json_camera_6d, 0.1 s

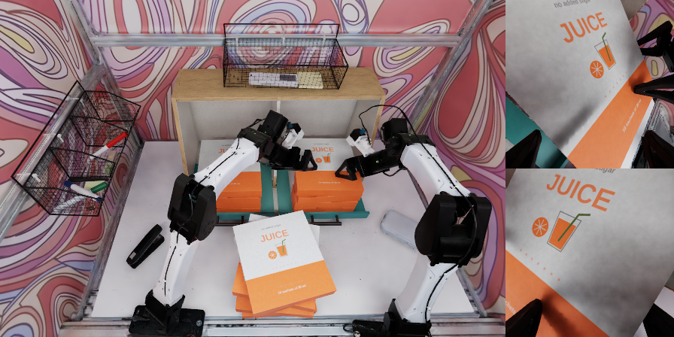R 315 8 904, -49 26 84, 83 -17 53, 92. L 157 -7 888, 74 32 59, 62 2 -78, 93. Camera 870, 0 -63 -78
{"right": {"position": [0.315, 0.008, 0.904], "rotation": [-0.282, -0.951, 0.129, 0.828, -0.173, 0.534], "gripper": 0.092}, "left": {"position": [0.157, -0.007, 0.888], "rotation": [0.266, -0.946, 0.188, 0.622, 0.020, -0.782], "gripper": 0.093}}

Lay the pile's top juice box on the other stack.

{"right": {"position": [0.328, -0.002, 0.896], "rotation": [-0.224, -0.958, 0.180, 0.842, -0.097, 0.531], "gripper": 0.092}, "left": {"position": [0.140, -0.010, 0.887], "rotation": [0.220, -0.934, 0.280, 0.664, -0.067, -0.745], "gripper": 0.092}}
